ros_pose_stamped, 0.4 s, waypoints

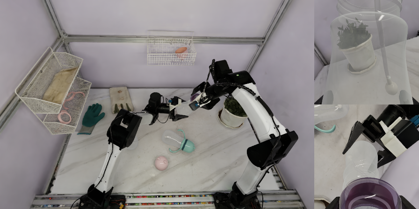R 382 -137 284, 37 37 -85, 64 57 52, 67. L 422 -104 159, -7 -100 -1, -95 8 -30, 78. Camera -143 82 870, 65 -3 -76, -2 -100 2
right_pose: {position: {x: 0.3825, y: -0.1368, z: 0.2840}, orientation: {x: 0.390, y: 0.880, z: 0.252, w: 0.097}}
right_gripper: {position: 0.0674}
left_pose: {position: {x: 0.4222, y: -0.1042, z: 0.1590}, orientation: {x: 0.398, y: -0.590, z: 0.551, w: 0.435}}
left_gripper: {position: 0.0779}

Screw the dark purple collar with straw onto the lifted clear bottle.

right_pose: {position: {x: 0.3832, y: -0.1334, z: 0.2567}, orientation: {x: 0.394, y: 0.887, z: 0.226, w: 0.082}}
right_gripper: {position: 0.0267}
left_pose: {position: {x: 0.4226, y: -0.1033, z: 0.1598}, orientation: {x: 0.397, y: -0.591, z: 0.552, w: 0.435}}
left_gripper: {position: 0.0372}
